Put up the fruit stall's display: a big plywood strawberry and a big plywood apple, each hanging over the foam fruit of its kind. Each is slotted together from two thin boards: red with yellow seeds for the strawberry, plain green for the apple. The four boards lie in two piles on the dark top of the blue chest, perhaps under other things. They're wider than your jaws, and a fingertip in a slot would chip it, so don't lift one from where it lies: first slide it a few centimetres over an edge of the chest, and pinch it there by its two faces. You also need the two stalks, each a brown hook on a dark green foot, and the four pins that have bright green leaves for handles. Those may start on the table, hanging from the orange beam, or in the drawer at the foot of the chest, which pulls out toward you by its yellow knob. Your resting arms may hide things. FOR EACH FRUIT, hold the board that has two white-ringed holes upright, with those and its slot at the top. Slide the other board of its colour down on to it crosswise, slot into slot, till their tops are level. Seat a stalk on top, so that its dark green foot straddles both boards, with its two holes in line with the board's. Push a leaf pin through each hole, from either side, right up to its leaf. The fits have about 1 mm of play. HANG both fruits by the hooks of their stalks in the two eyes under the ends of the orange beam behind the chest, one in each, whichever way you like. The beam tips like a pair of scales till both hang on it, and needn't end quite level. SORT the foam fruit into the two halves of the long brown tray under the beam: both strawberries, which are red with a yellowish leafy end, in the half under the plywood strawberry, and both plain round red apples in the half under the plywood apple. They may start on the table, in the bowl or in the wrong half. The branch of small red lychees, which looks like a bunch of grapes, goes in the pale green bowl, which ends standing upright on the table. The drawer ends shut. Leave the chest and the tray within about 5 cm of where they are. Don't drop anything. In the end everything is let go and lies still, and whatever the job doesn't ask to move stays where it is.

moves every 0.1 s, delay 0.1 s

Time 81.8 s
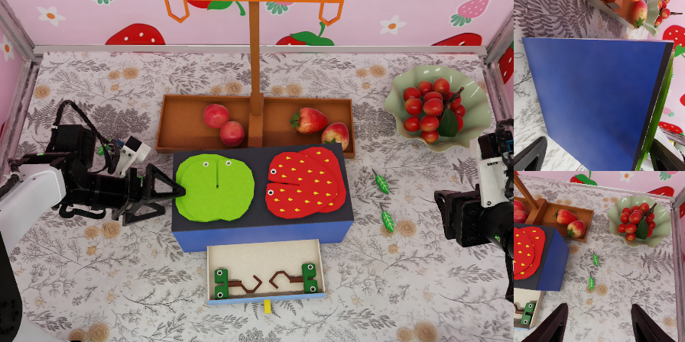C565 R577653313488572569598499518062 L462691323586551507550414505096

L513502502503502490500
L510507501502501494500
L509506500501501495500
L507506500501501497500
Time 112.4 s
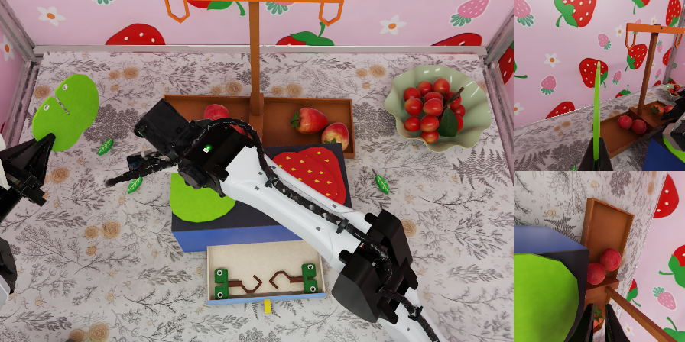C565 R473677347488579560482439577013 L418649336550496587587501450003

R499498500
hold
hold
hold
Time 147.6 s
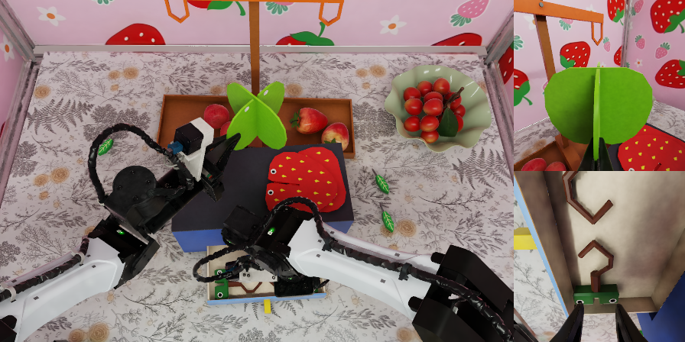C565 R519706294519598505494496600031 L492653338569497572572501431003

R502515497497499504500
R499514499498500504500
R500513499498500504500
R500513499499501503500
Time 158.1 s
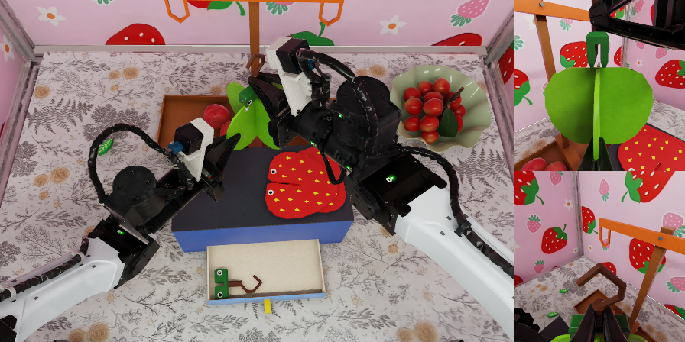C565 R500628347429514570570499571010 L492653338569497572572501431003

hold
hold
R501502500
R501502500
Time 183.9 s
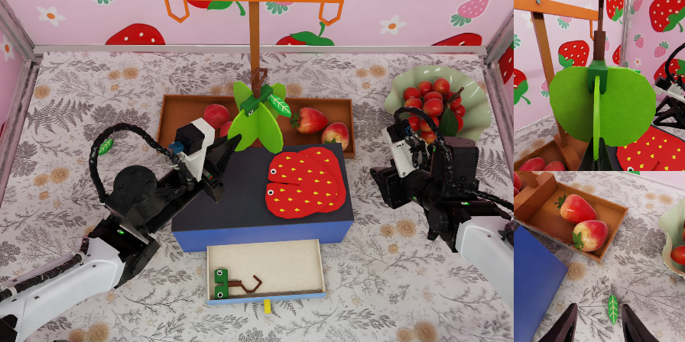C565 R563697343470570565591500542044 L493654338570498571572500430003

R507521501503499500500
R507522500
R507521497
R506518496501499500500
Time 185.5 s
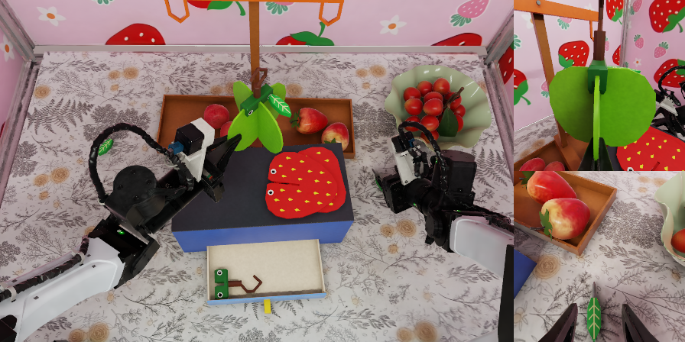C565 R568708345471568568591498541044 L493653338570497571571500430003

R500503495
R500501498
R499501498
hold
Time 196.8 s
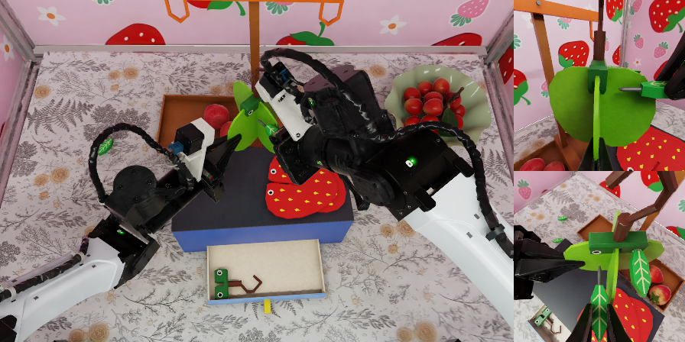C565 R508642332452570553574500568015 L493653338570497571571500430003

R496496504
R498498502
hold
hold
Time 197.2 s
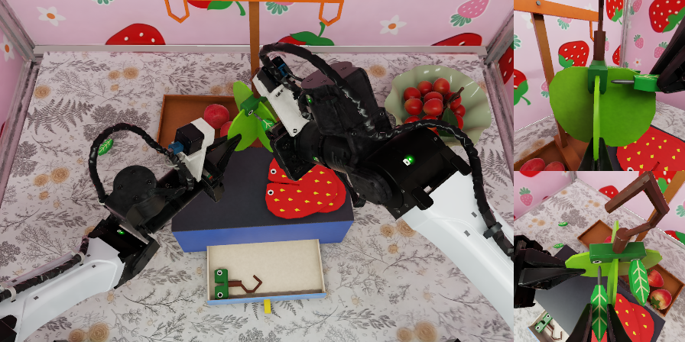C565 R507641333451568554574501567015 L493653338570497571571500430003

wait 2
R498500501
R497500502
R495500502
R495501502
R497500501
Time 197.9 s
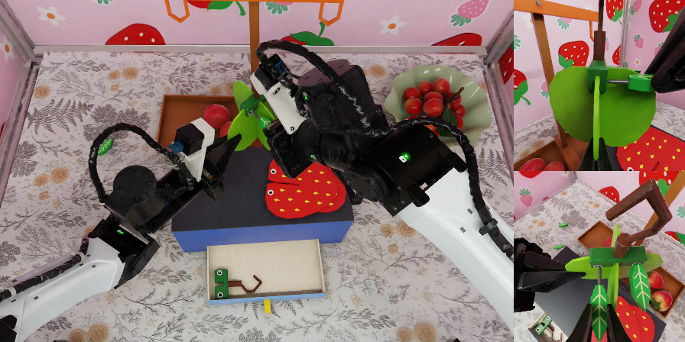C565 R506641334450568554574501567015 L493653338570497571571500430003

hold
hold
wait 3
R498500502
R496500504
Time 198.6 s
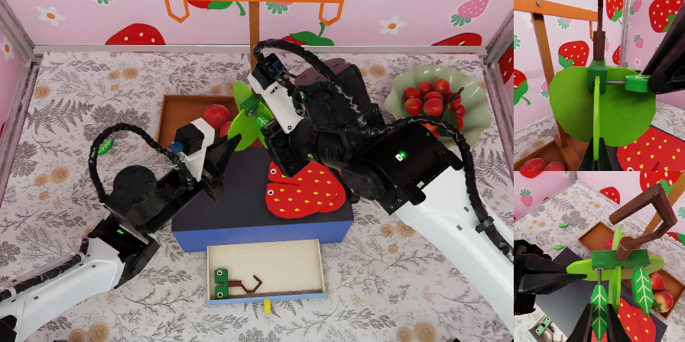C565 R505641334450568554574501567015 L493653338570497571571500430003

R496501504
R495501504
R495501505
R495500504
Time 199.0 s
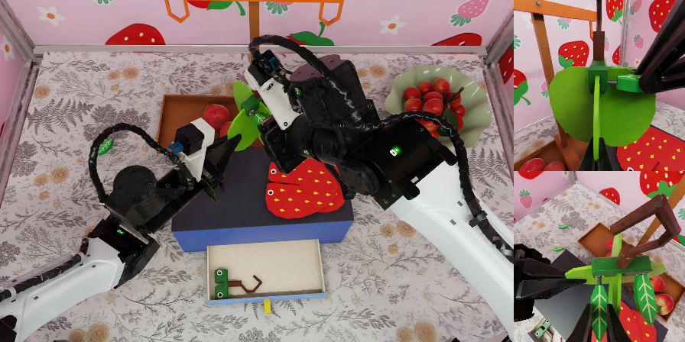C565 R503641336450568554574501567015 L493653338570497571571500430003

R496501505
R495500505
R496501504
R498501502
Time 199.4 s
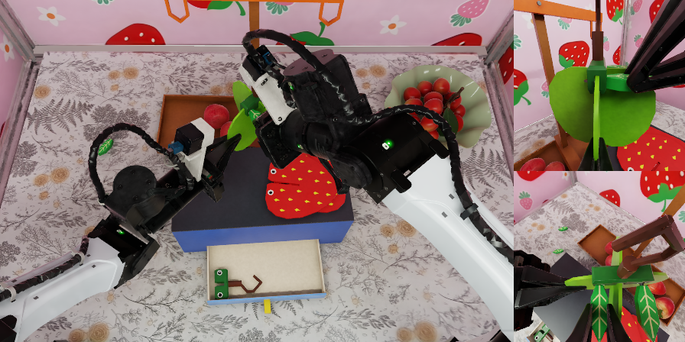C565 R502641338450568554574501567015 L492653338569497572572500431003

hold
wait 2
R500501500500500500514
R500500500500500500509
R500500500500500500507
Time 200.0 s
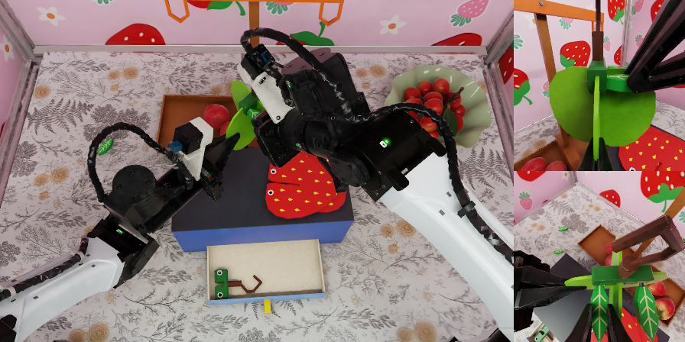C565 R502641338450568554574501567025 L492653338570497572572500430003

hold
R507494493
R514487486
R520479482501500501500
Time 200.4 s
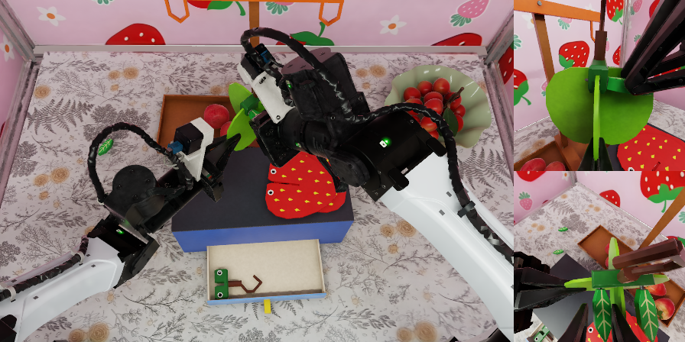C565 R502641338450568554574501567024 L492653338570497571572500430003

R526471478502499502500
R530464484507498507484
R533464492511496510484
R529490499511495510493
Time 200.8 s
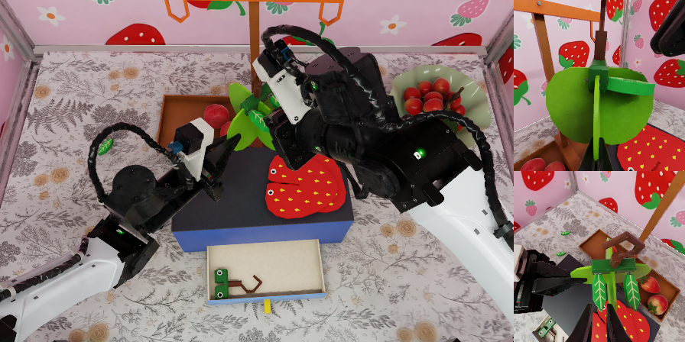C565 R508632334448563557575501567010 L492653338570497571571500430003

R519512501510494509500
R508524502508493507500
R503519503508493507500
R502505503509494507500
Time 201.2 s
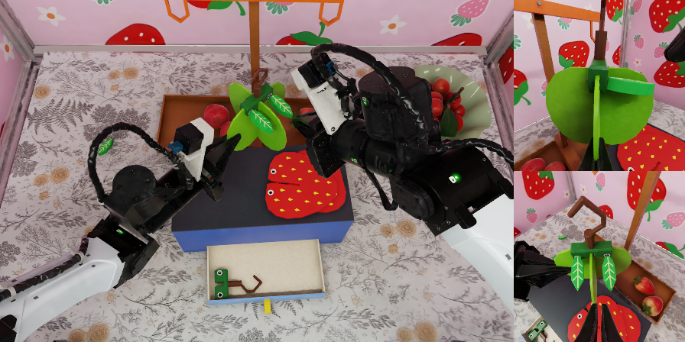C565 R516639335443556560574503568006 L492653338570497571571500430003

R501498503510494507500
R499496502509495506500
R499499502507496505500
R499503502506496503500
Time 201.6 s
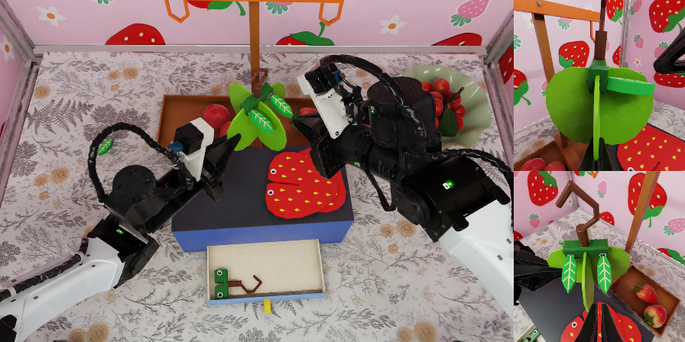C565 R516641337439549562572503569006 L492653338570497571571500430003

R501503502505497503500
R501505501505497502500
R501506501505497502500
R501504500504497502500
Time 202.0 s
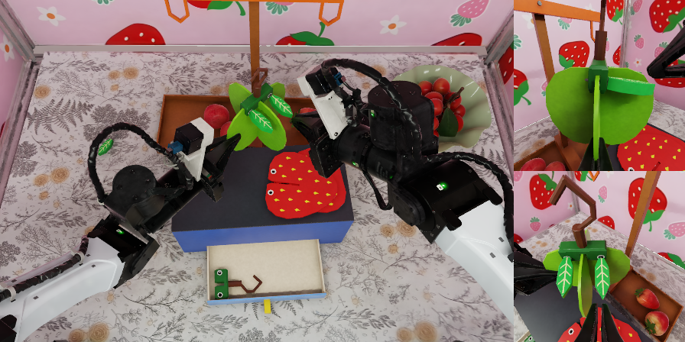C565 R516643338437546562571503570006 L492653338570497572572500430003

R502501499503497501500
R502499498503497501500
R502500497502497500500
R502501496502498500500
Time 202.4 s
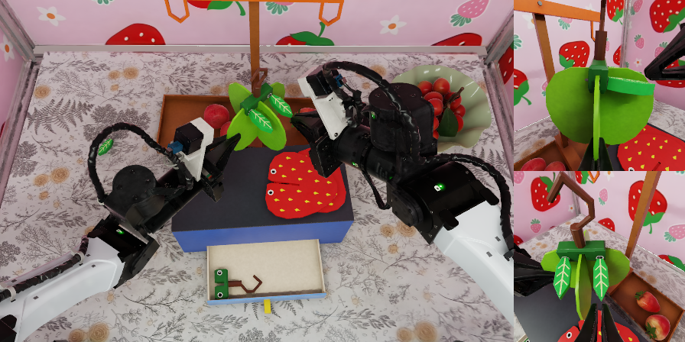C565 R516642339436545563571503570006 L492653338570497572572500430003

R502502496
R502502496
R502499497
R501497498
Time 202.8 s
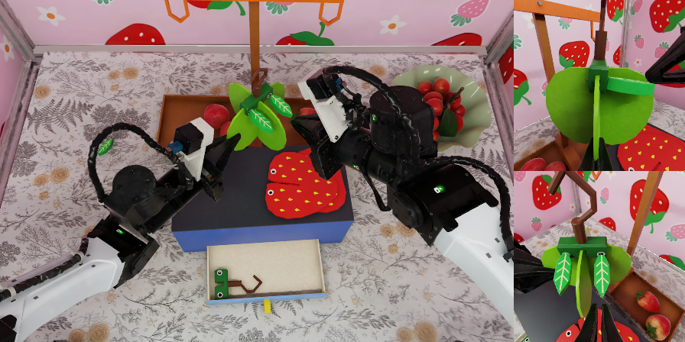C565 R516643338435544562570502571006 L492653338570497572572500430003

R500498499
hold
hold
hold
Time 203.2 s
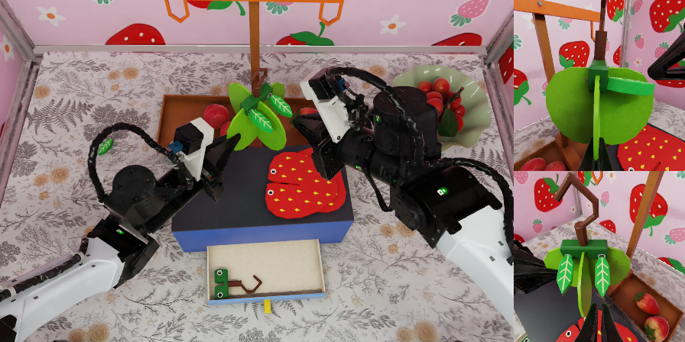C565 R516642338435543562570501572006 L492653338570497572572500430003

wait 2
R499502502
R498502503500500499500
R497502505
R496502506501500498500
R496501508
R495500509
R495498510
R494495510
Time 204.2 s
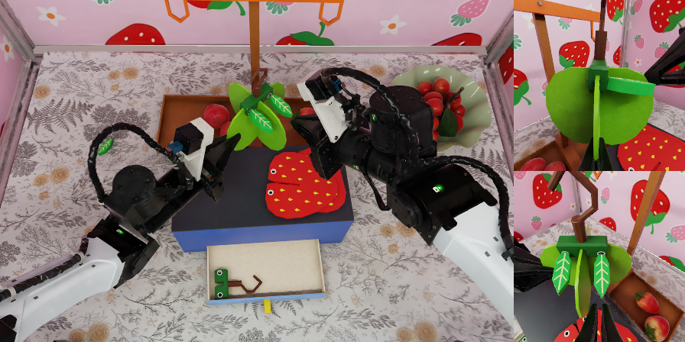C565 R516645339435545562569501572006 L492653338570497572572500430003

R494492510
R493490509
R494490508
R495491507
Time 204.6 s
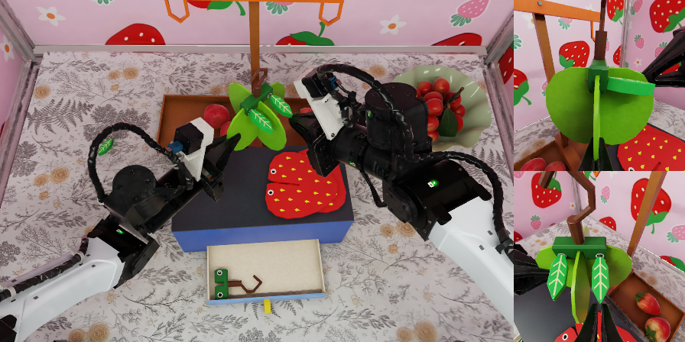C565 R515645340435545561569501572006 L492653338570497572572500430003

R496492506
R496492505
R496493505
R497494504
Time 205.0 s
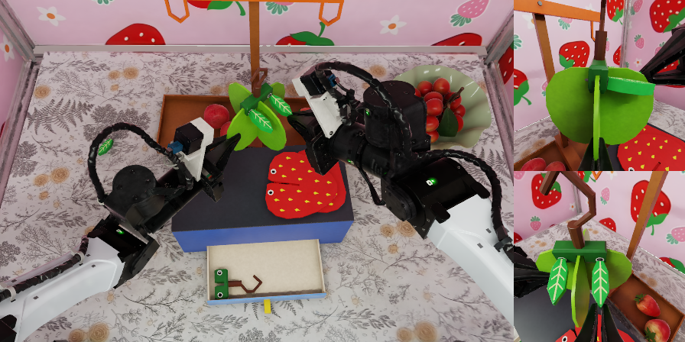C565 R514644341435545562569500572006 L492653338570497572572500430003

R499497503
R500498502
hold
hold
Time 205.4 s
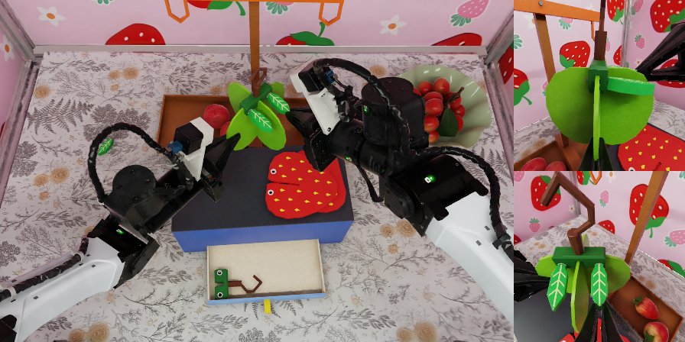C565 R514643342436544563570500572006 L492653338569497572572500431003

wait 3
R507500493
R514501485
R520501478
R524502472500500499500
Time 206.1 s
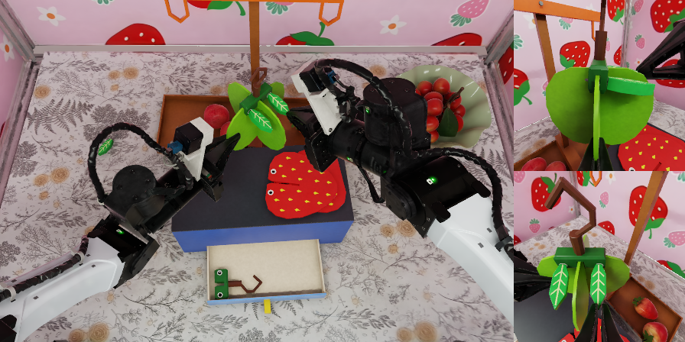C565 R515642340436543564570499571006 L492653338569497572572500431003

R519505479
R511511485497498498500
R505517491495498498500 L490502506499492498498
R504520492494498497500 L480503512498484496498
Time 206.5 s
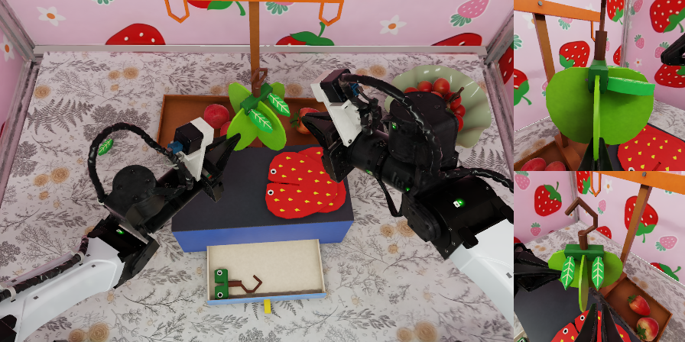C565 R519638336435539566570496571006 L492653338569497572572500431003

R504519493494499498500 L471505518497477495498
R504518493495499498500 L464506521496473494498
R504514494495499498500 L461505522496471493498
R502506495 L460505522497470493498
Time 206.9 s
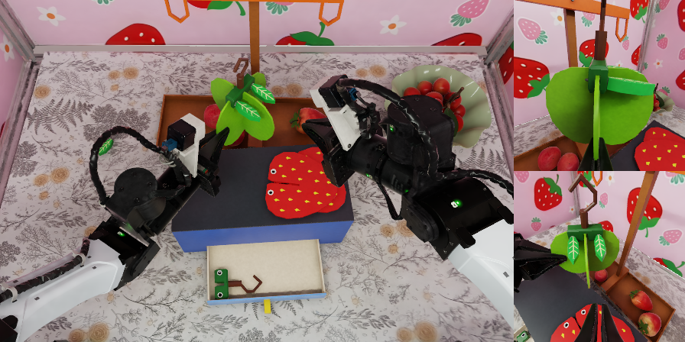C565 R520643335436544563570498572006 L485655343553499585585496447003

R501499497 L460506521497469493498
R500497498 L459509521496469493498
R500497500 L460511523496469493498
R500498501 L462511523496471493498
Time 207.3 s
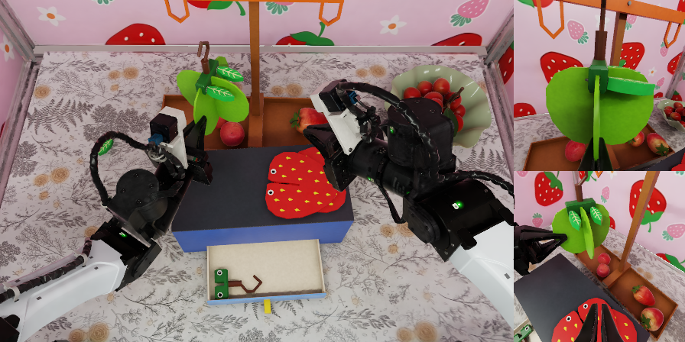C565 R520643334436545562569499572006 L475656348528499596596491472003

R500498501 L470506519497477494498
L477500519499482495498
L483499519500487496498
L487503520499490497498
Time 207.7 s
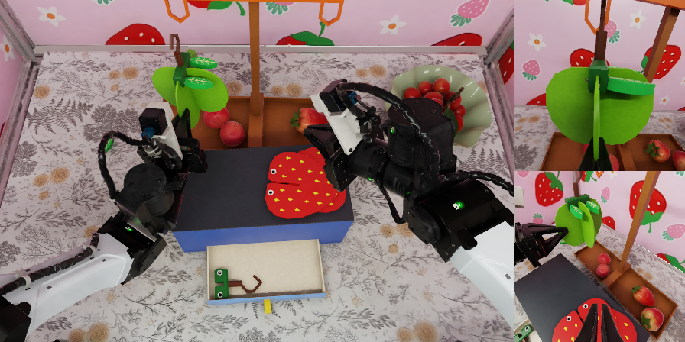C565 R520643334436545562569499572006 L469656352513500599598487488003

L488507517498492498498
L488506516498492498498
L489505515499493499498
L490506515498493499498
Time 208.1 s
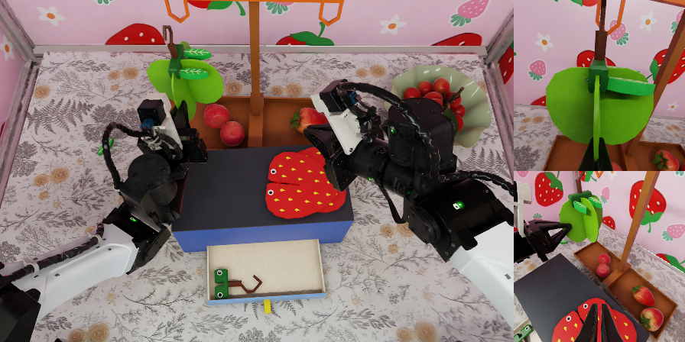C565 R520643334436545562569499572006 L468656356507500600599485493003

L490507515498494499498
L491507512498494499498
L492507509498495500498
L494508507498496500498
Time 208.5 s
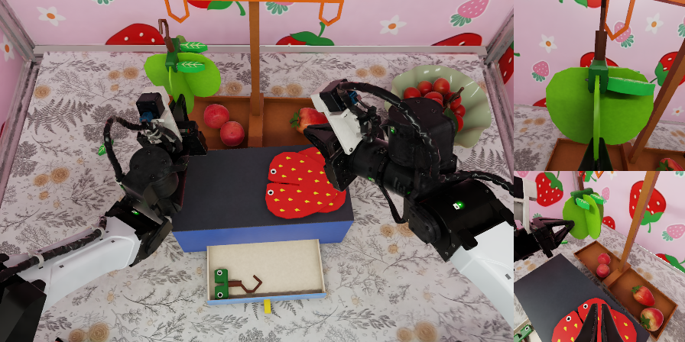C565 R520643334436544562569499572006 L467656359505500600599484495003

L494508507498496500498
L494508507498496500498
L494508506498497500498
L495506505498497500498
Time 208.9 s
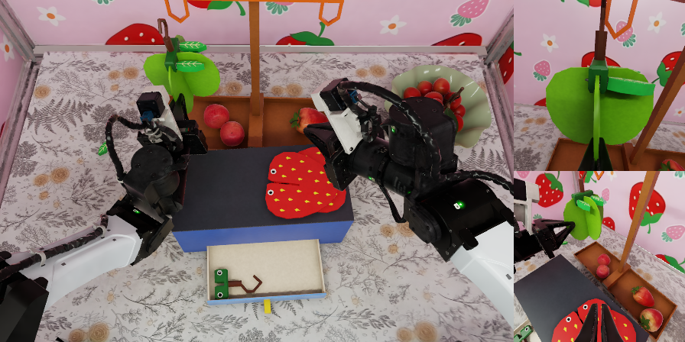C565 R520643334436544562569499572006 L466657360503500600599484497003

L496504503
L499502501
hold
hold
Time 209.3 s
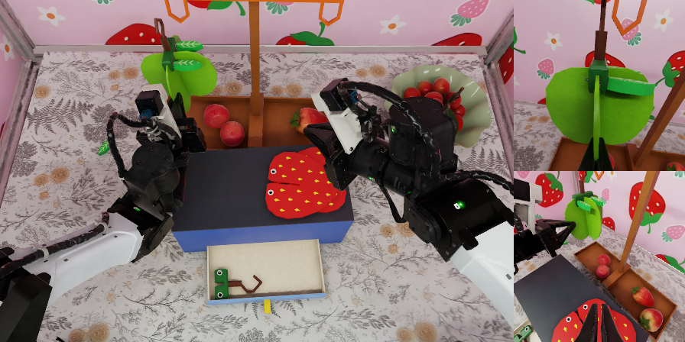C565 R520643334436544562569499572006 L465658360501501600599484499003

hold
hold
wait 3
L501500510
L501499519
